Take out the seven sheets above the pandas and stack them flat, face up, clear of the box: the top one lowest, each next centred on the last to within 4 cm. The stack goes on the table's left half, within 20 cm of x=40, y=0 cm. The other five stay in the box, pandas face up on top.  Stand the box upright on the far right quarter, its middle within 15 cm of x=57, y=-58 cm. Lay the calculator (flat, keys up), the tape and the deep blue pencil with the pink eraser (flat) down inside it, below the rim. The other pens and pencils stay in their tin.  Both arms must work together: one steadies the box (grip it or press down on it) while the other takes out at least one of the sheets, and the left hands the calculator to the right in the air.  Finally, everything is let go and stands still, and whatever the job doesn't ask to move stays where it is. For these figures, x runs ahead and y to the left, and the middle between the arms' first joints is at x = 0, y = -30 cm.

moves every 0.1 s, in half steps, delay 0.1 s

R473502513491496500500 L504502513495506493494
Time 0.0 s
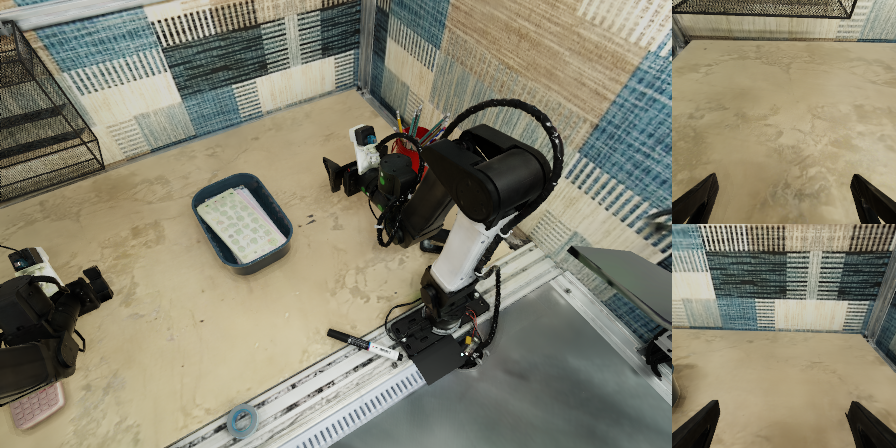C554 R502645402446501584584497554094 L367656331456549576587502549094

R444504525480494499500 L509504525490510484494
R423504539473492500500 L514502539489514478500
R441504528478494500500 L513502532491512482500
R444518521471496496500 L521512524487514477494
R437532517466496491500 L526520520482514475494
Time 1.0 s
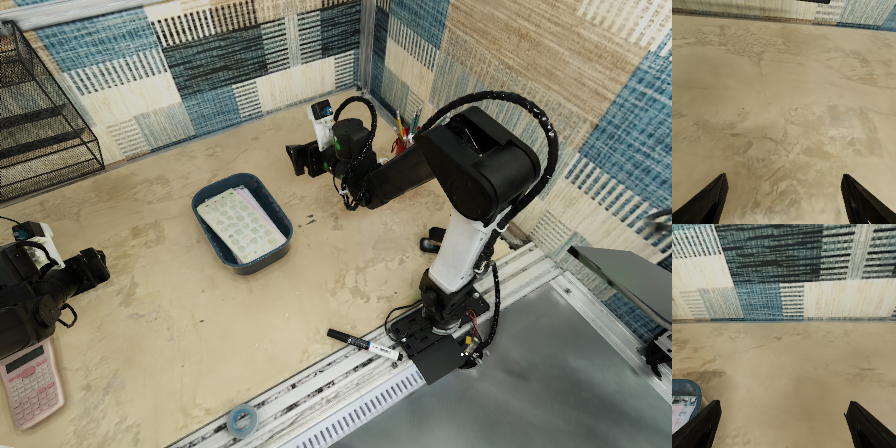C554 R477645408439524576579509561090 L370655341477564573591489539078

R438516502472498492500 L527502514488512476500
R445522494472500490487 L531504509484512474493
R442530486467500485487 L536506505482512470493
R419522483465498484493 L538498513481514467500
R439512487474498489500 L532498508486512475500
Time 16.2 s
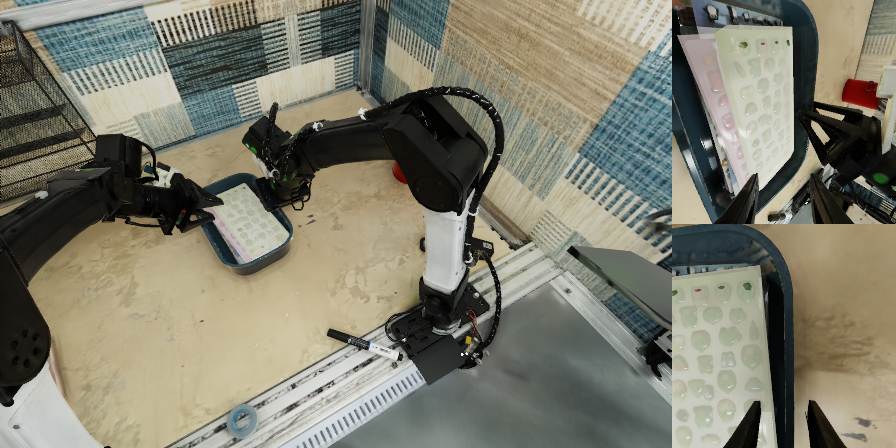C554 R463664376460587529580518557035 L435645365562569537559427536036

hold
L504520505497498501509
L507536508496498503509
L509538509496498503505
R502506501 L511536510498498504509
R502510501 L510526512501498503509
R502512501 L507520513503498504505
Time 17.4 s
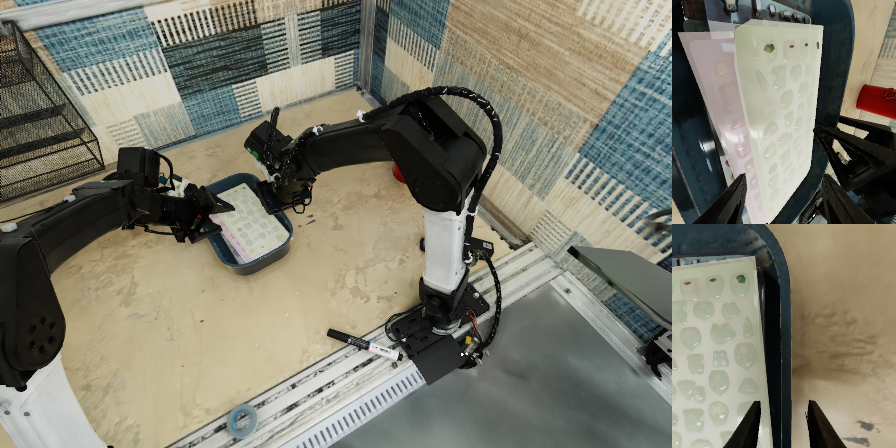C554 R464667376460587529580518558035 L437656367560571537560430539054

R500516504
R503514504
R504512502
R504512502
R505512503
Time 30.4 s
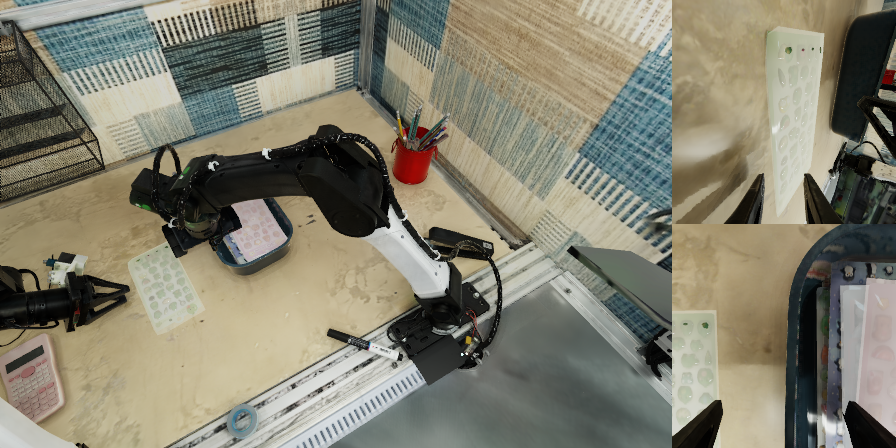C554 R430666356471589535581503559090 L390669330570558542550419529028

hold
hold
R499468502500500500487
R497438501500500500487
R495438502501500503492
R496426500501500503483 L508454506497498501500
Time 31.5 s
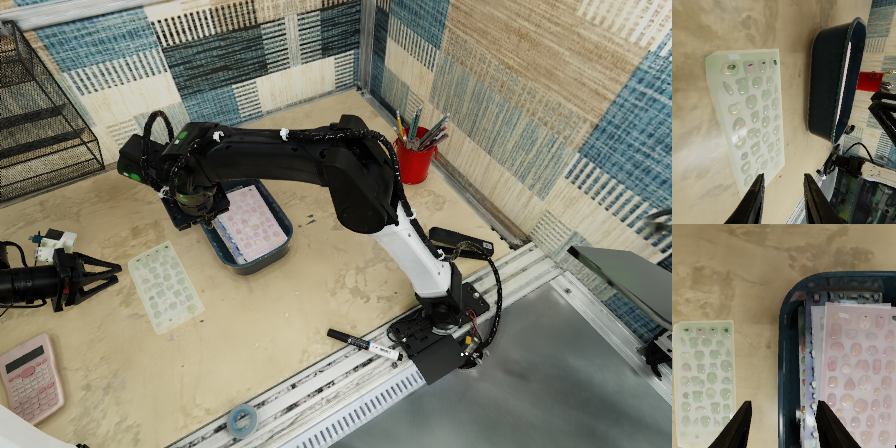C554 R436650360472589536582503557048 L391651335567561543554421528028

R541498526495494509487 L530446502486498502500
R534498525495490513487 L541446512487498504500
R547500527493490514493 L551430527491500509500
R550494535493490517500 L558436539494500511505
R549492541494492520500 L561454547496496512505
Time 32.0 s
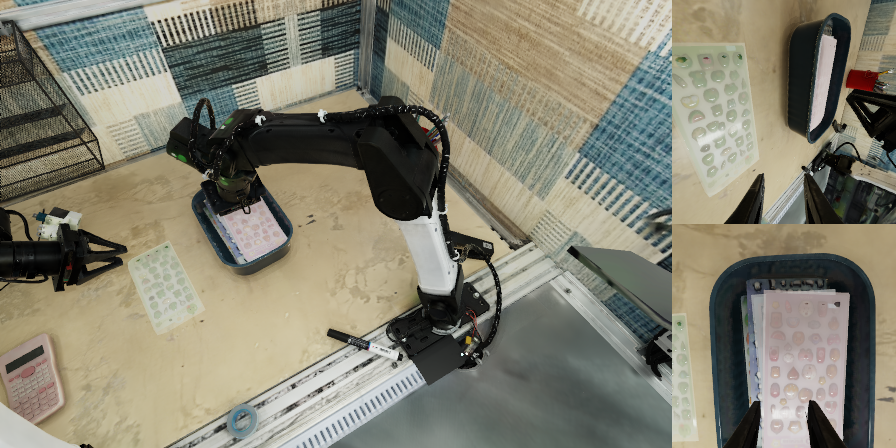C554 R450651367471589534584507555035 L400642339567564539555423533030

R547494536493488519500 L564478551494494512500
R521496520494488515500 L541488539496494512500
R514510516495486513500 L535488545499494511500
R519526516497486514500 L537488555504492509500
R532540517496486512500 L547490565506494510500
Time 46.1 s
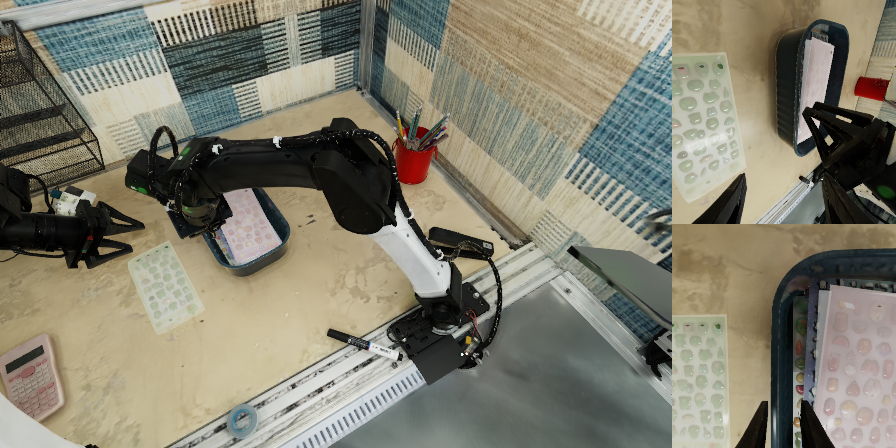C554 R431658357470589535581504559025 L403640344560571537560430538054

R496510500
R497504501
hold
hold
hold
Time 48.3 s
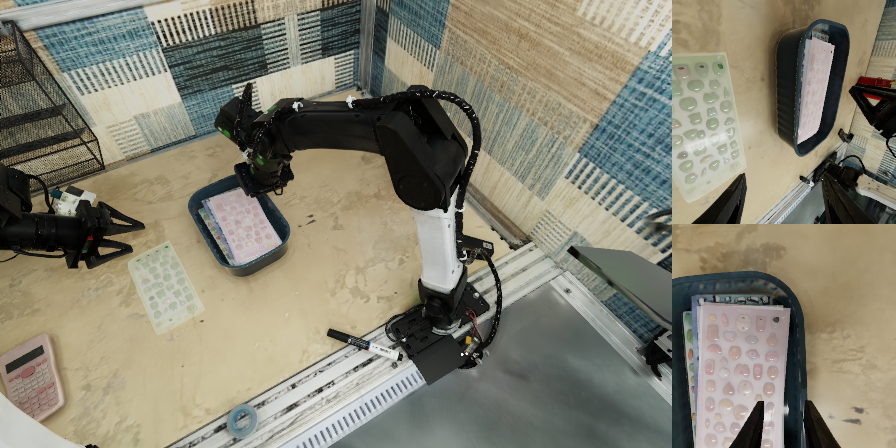C554 R461656380466589531583513554030 L403640344560571537560430538054

R502548496498488512500
R490542488500488513500
R490532493500490513500
R493530496499492511500
R496526498498494508500
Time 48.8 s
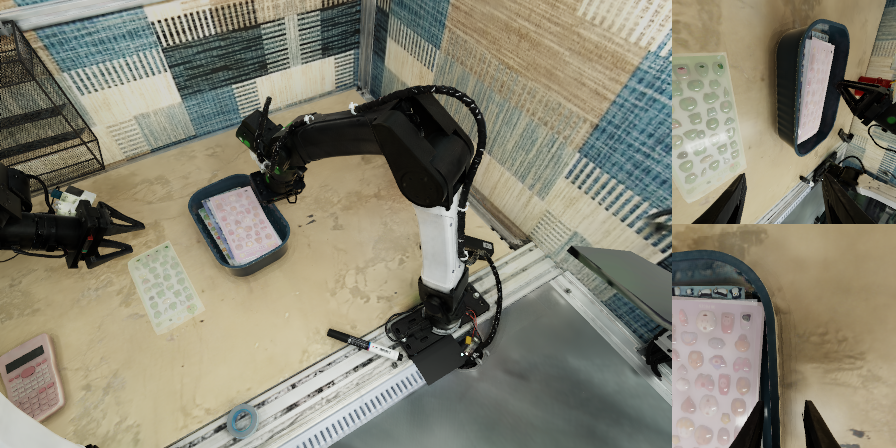C554 R461664380462587530581516556030 L403640344560571537560430538054

R500524496498494504500
R502530492497494501500
R506532489496494500500
R507532490496494500500
R507532490496494500500
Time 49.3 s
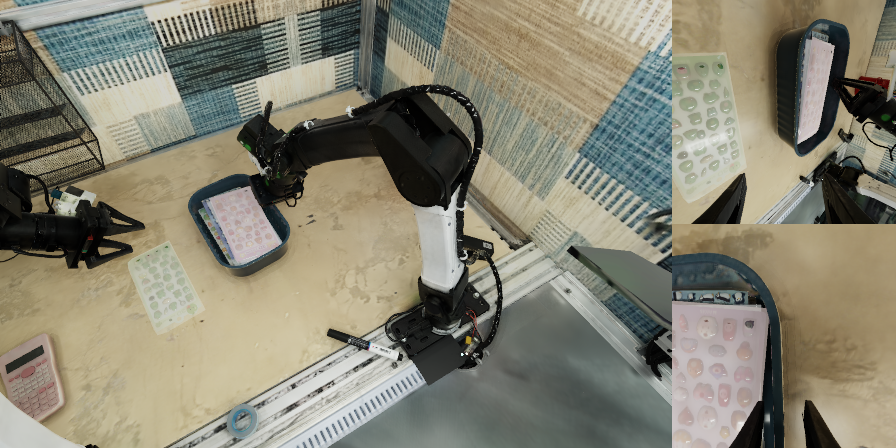C554 R460667381460586531581517556030 L403640344560571537560430538054

R507532490496494500500
R507528490496494500500
R508524489496494498500
R508518489496494500500
R508518489496494498500
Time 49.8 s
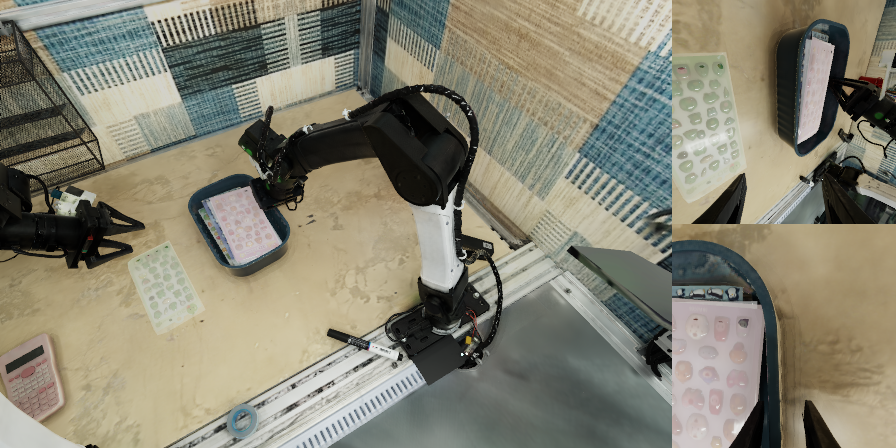C554 R460669381459586531581518557030 L403640344560571537560430538054

R510518489496494498500
R510518489496494498500
R509514491496496498500
R503506495
hold
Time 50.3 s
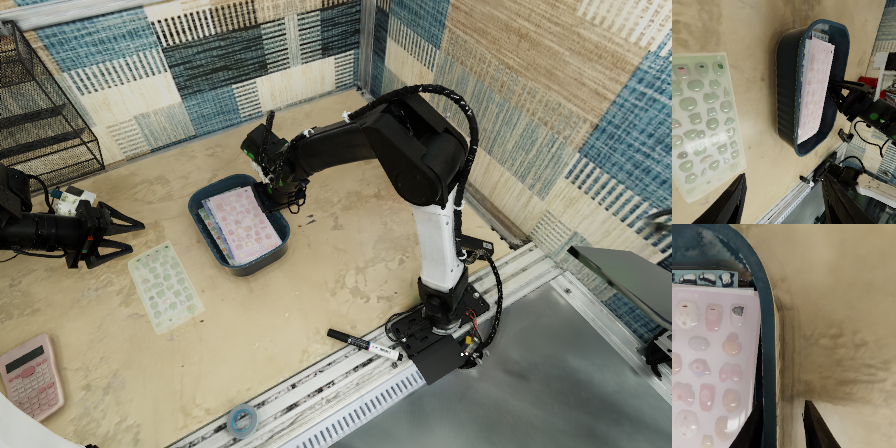C554 R461671379460587529580517558030 L403640344560571537560430538054

hold
hold
hold
R502500501500500500513
R500500500500500500513
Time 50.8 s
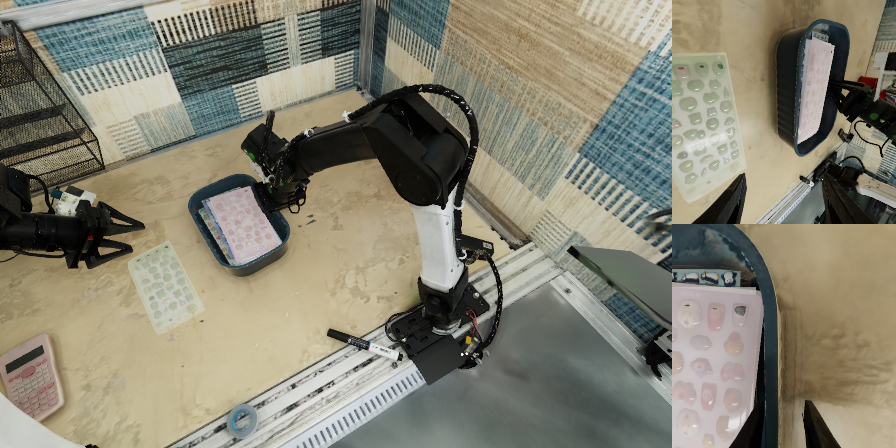C554 R461671379459587528579518559036 L403640344560571537560430538054

R501500498500500500507
hold
hold
hold
R500498500500500500508
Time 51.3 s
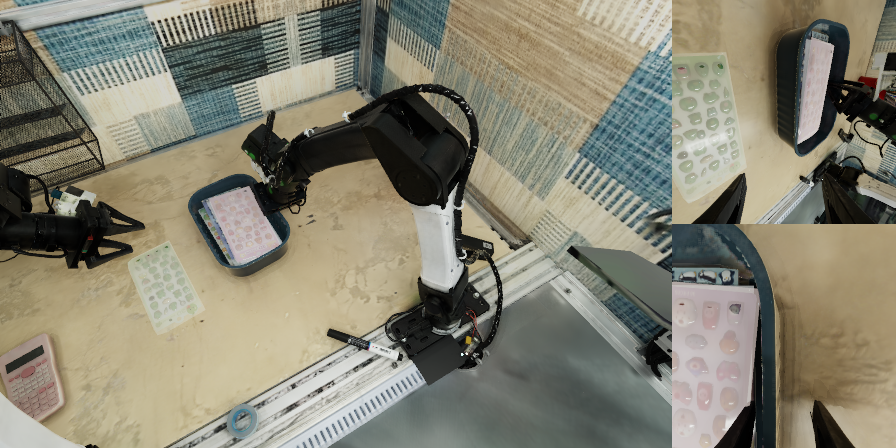C554 R461671379460587528579518558043 L403640344560571537560430538054

R500498500500500500508
R500498500500500500505
hold
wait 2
R500498500500500500508
R500498500500500500508
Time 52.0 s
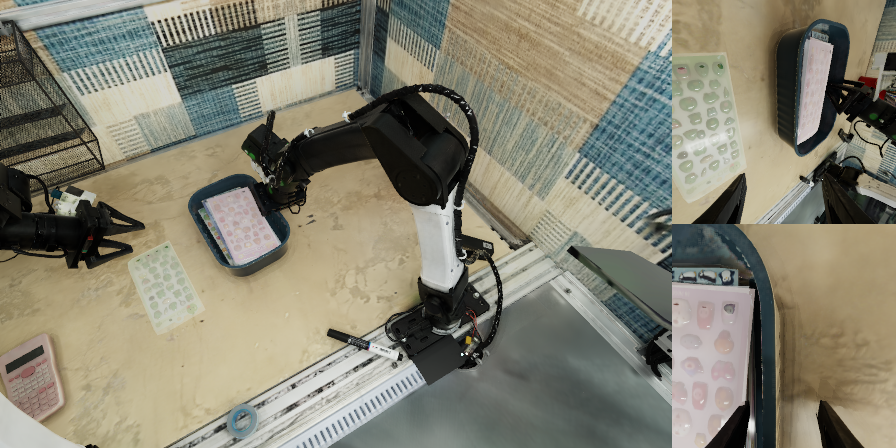C554 R461671379460587528579518558054 L403640344560571537560430538054

R500498500500500500505
hold
hold
hold
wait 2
R500468500500500500488
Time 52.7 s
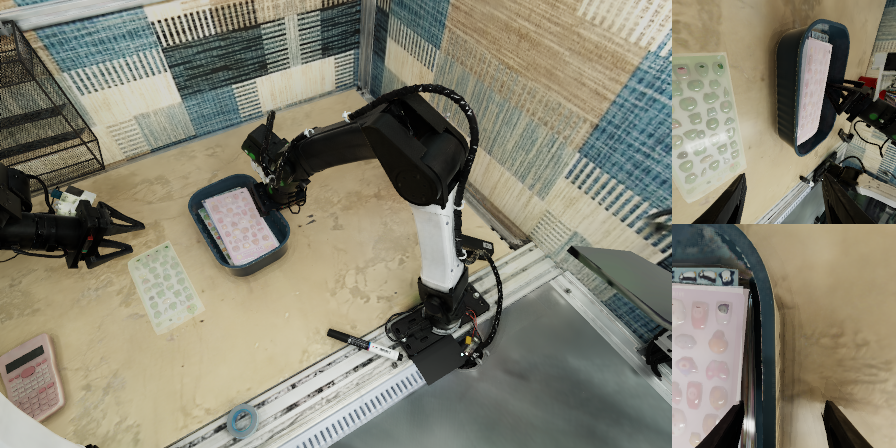C554 R461671379460587528579518558059 L403640344560571537560430538054

R500438500500500500488
R496410503501500503490
R493388505503500506500
R496386503502500505494
R504394497500500500495
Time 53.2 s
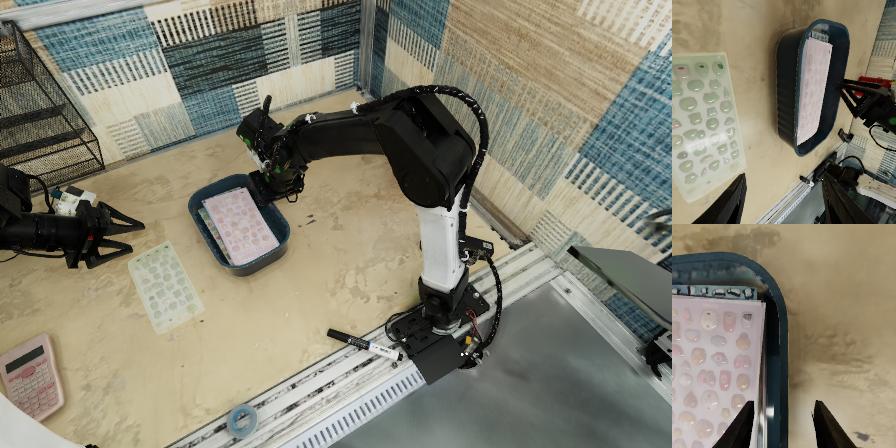C554 R460658380459586529579518559042 L403640344560571537560430538054

R482432477500500496493
R462464456502500492500
R446488443504500488500
R433500438505502487500
R435510448505506487500
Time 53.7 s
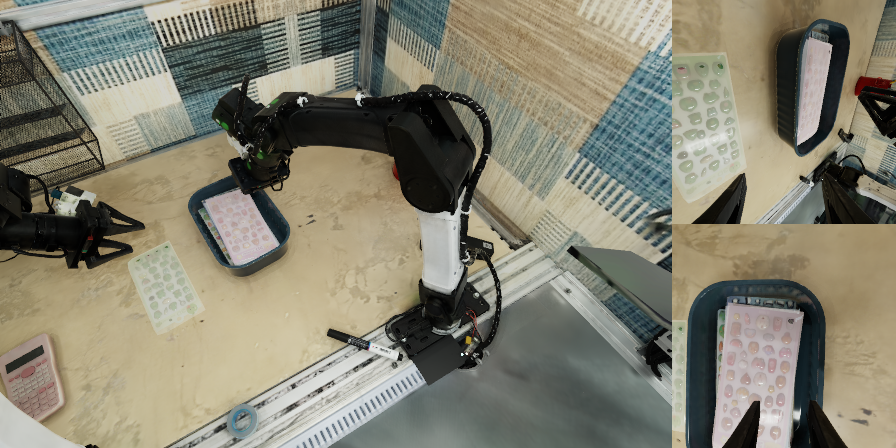C554 R451649372459587528576516563036 L403640344560571537560430538054

R441510458507510486500
R441510458509510487492
R439508457509510487492
R444510460508510489500
R465510473507510490500
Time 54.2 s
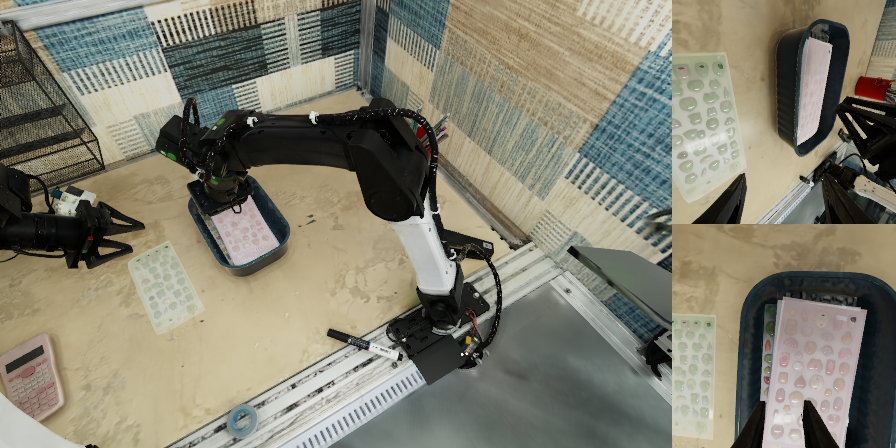C554 R437651361464588531577509564028 L403640344560571537560430538054

R479520484505510491500
R486526493504510493500
R481530493505510496500
R480530490505508496500
R479524489505506498500
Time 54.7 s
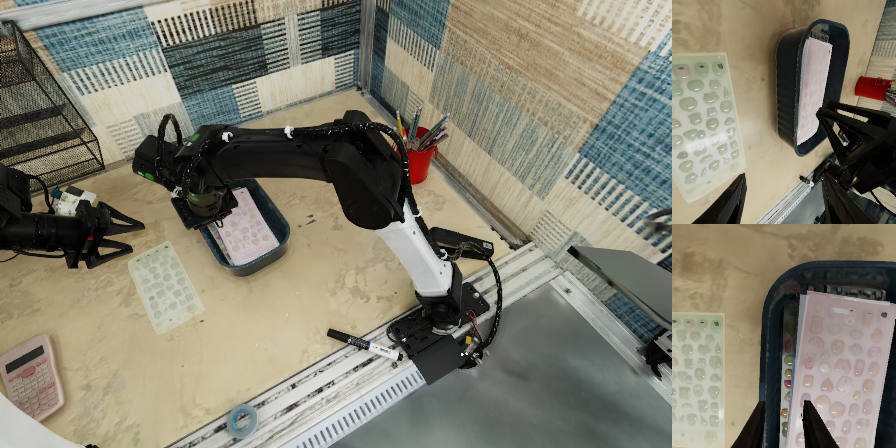C554 R433655358469589532579505562028 L403640344560571537560430538054

R479516493504504500500
R481512497506506501500
R479510498505506503500
R477512497505504503500
R477512497505504503500
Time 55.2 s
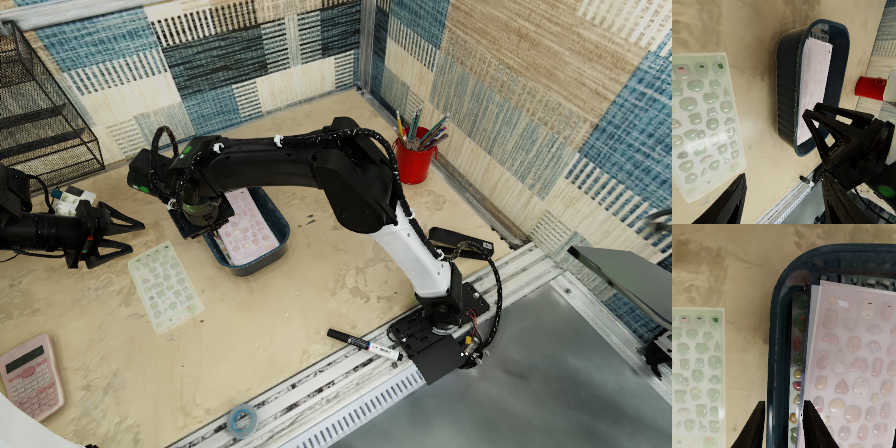C554 R432658356470590533579504562028 L403640344560571537560430538054

R480508499505504503500
R484504501505504503500
R485500503505504503500
R487500504505504503500
R487502504505504503500
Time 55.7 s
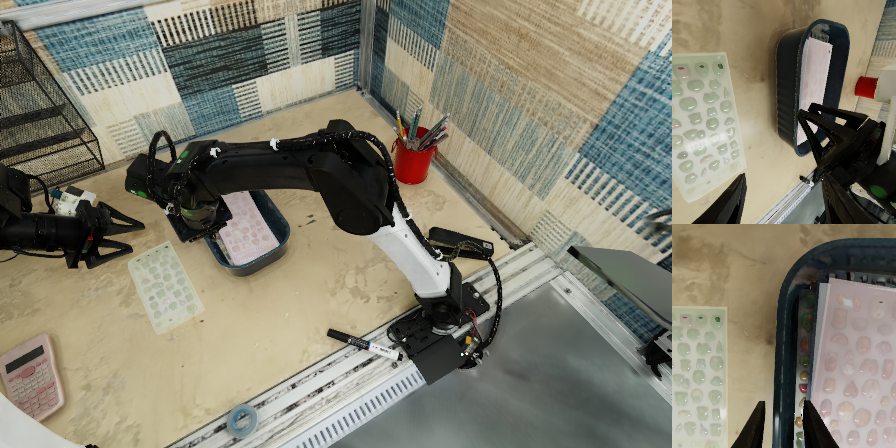C554 R431659355470590533579504562028 L403640344560571537560430538054

R487502502504504502500
R490502502
R493500501
hold
hold
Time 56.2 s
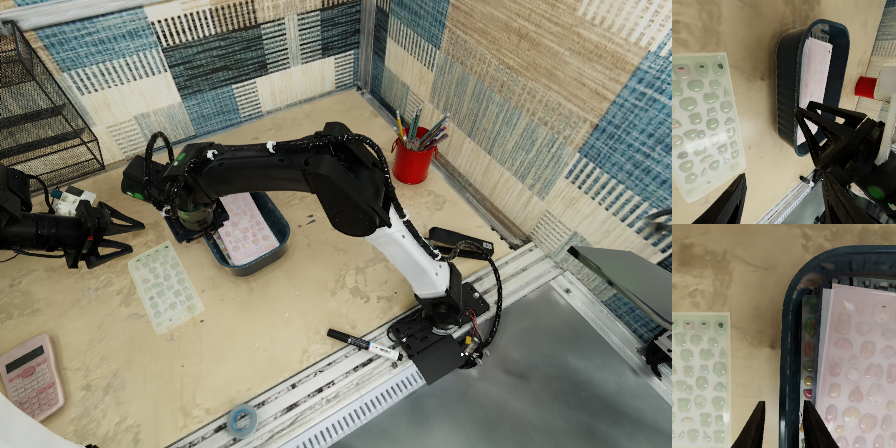C554 R429659356470589535580503560028 L403640344560571537560430538054

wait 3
R505500482
R509500469500502500500
R512500464
R517510473
R514510489
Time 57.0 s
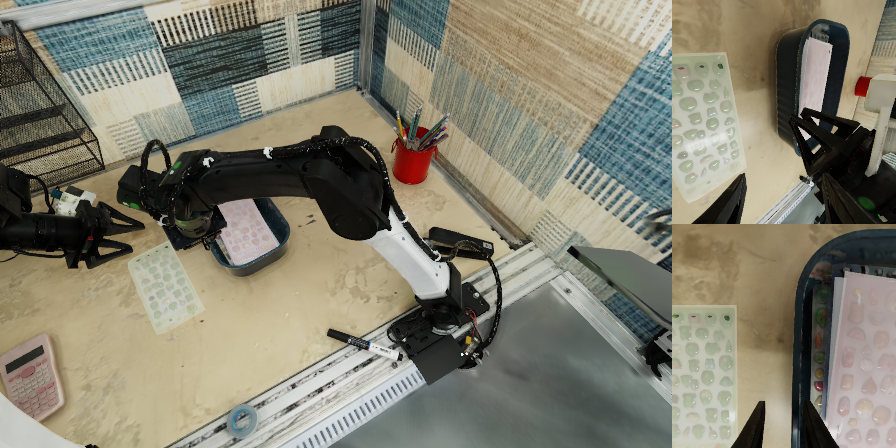C554 R429662351471589535579502561028 L403640344560571537560430538054

R512502502
R509498505
R511502506
R512502504
R512504504
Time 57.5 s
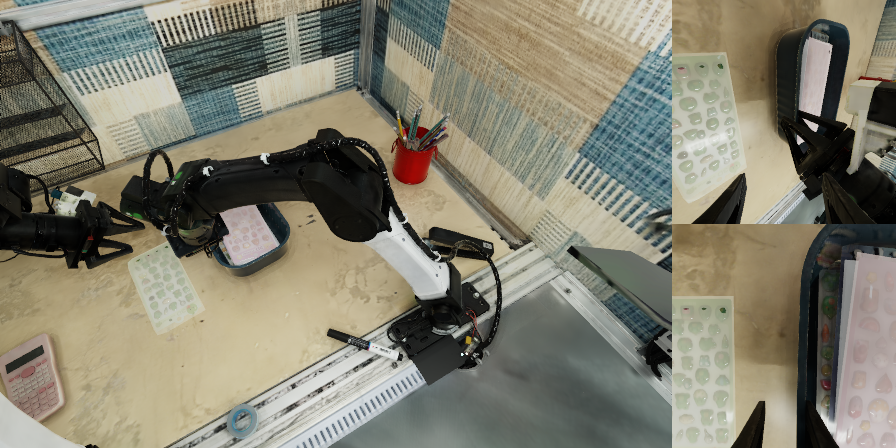C554 R429665351471589535580503560028 L403640344560571537560430538054

R512504504
R512504504
R512500504
R510494503
R512494504
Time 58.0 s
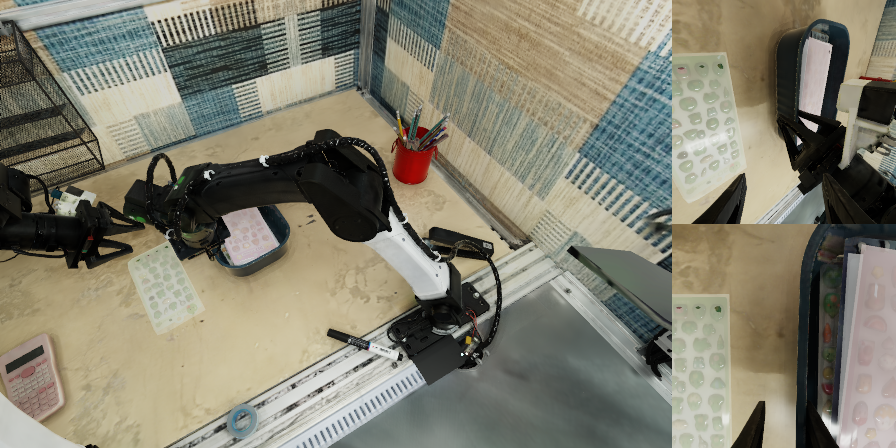C554 R429666351471589535580503560028 L403640344560571537560430538054

R512494504
R510490503
R505484503
R501482503
R502488501
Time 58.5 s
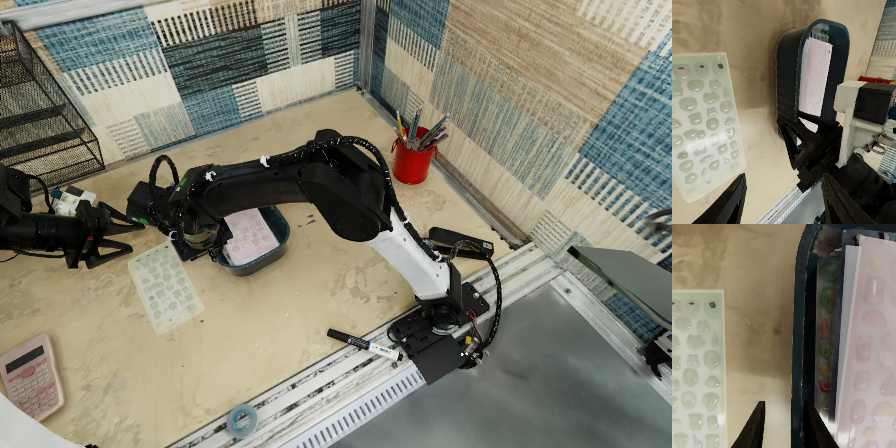C554 R430666351470589535580503560028 L403640344560571537560430538054

hold
R503506499
R503506499
R500506500
R501506498
R501504498
R500504500
R500504500
R500504500
R501504498
R501504498
R500504500
R500504500
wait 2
R500504500
hold
R501506498
R501510498
R500510500
R500508500
R500510500
R501508498
R500510500
R500508500
R500508500
R500506500
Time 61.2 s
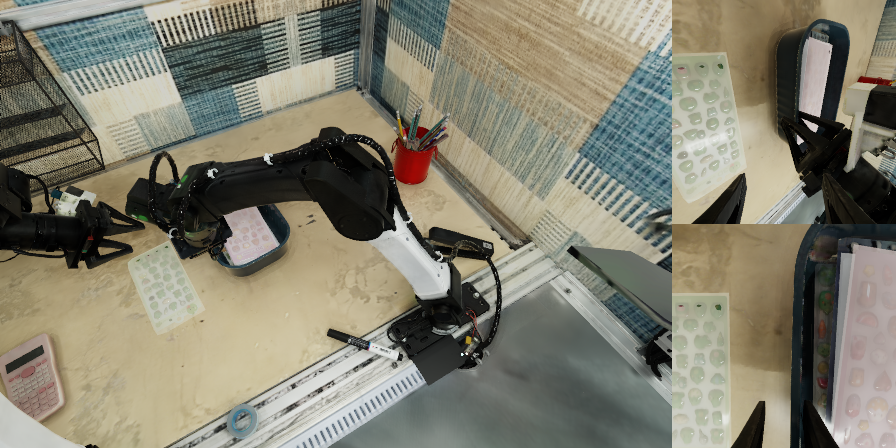C554 R430665350470589535580503560028 L403640344560571537560430538054

R500504500
hold
R500500500500500500540
R500500500500500500540
R500500500500500500540
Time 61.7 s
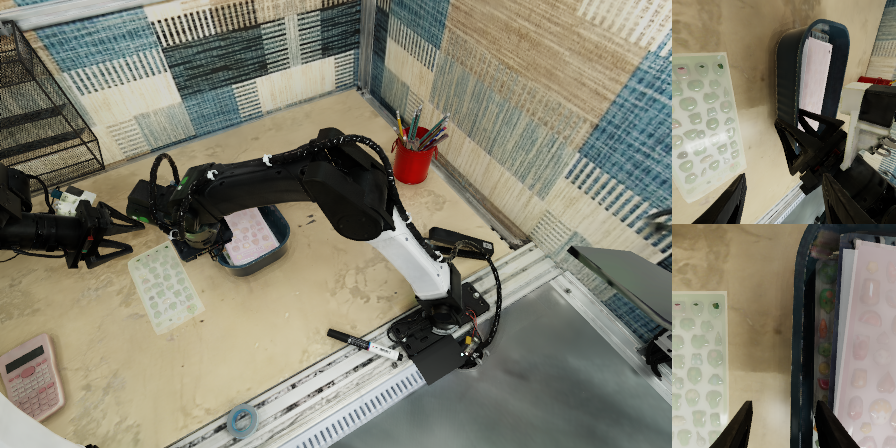C554 R430666350470589535580503560057 L403640344560571537560430538054

R500500500500500500526
R500500500500500500517
hold
hold
hold
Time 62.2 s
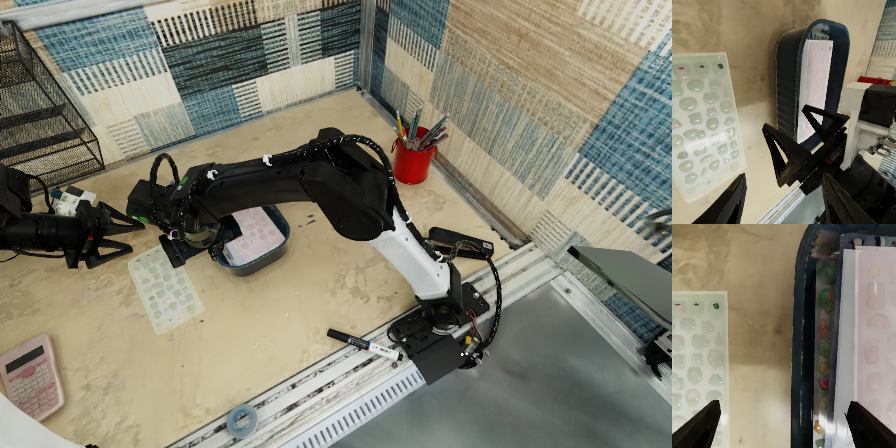C554 R430666350470589535580503560093 L403640344560571537560430538054

hold
R500470500500500500486
R500440500500500500486
R500440500500500500493
R497418501501500503484
R503412499500500500484
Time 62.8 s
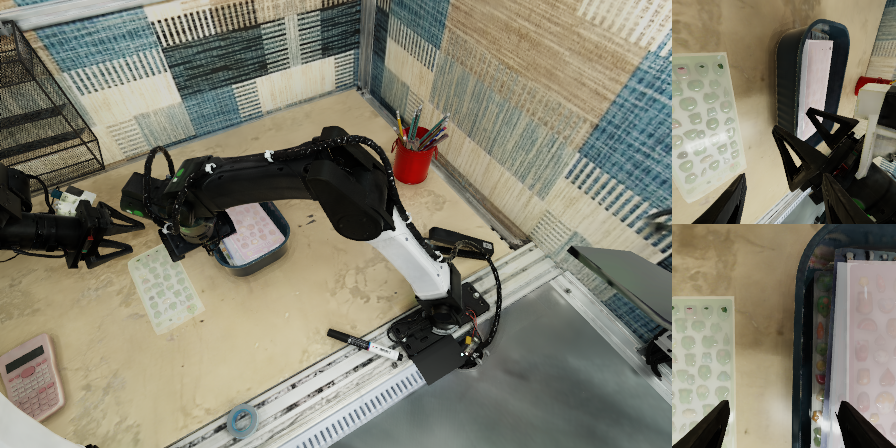C554 R430661351470589535580503560073 L403640344560571537560430538054

R529420517499500502476
R551440536498500504485
R574464548496500503492
R578464554496498507485 L521494516501500498496
R563456553498496517485 L541490530
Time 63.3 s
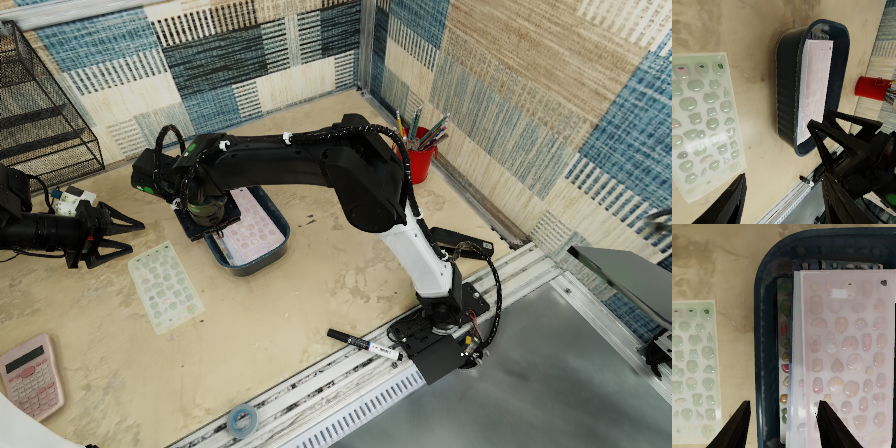C554 R441656358474591533582503557043 L404640344560571537560430538053

R552456547498492521492 L555486542
R548458547497492523500 L564488551504500497495
R545462548499490524500 L558494557505496498495
R545464548500490522500 L552498561505494498500
R543478547501490521500 L553508563505494498495
